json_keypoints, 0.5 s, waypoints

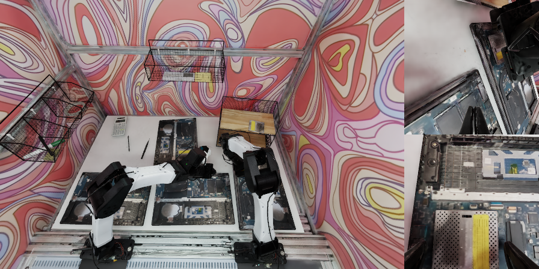R 373 -296 30, 2 -57 -82, -100 -1 -1, 93. L 316 -123 79, 31 -68 -67, -32 -74 59, 0. Camera -85 -71 846, 64 1 -77, 2 -100 1
{"right": {"points": [371.0, -227.5, 128.3, 429.1, -295.1, 30.2, 316.6, -296.3, 28.9]}, "left": {"points": [279.0, -41.9, 159.3, 312.5, -130.4, 84.8, 319.0, -115.7, 72.9]}}

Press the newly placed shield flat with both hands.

{"right": {"points": [365.3, -247.9, 184.5, 439.2, -298.7, 86.6, 326.8, -301.6, 69.3]}, "left": {"points": [282.1, -52.0, 158.4, 315.2, -140.6, 83.8, 321.7, -125.9, 71.9]}}
